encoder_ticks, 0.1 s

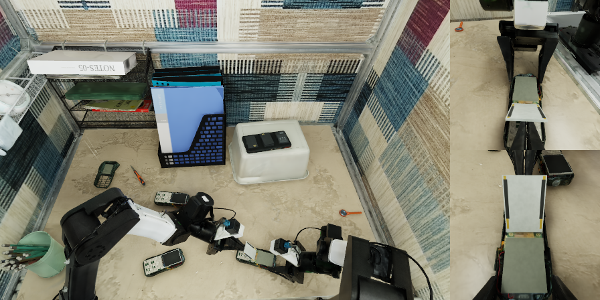R joints -14 87 21 -26 -55 -92, 183 -208 20, 17 80 -58, 98 -22 -1, 53. L joints -48 114 50 28 49 27, 204 -104 58, -20 -90 -39, -98 20 4, 0. Camera -101 -67 879, 64 3 -77, 6 -100 1
1893,3032,2286,1753,1425,999,53,1507,3350,2617,2369,2602,2360,0

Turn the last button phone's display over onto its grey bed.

1893,3032,2286,1753,1425,999,44,1487,3373,2634,2445,2600,2319,0
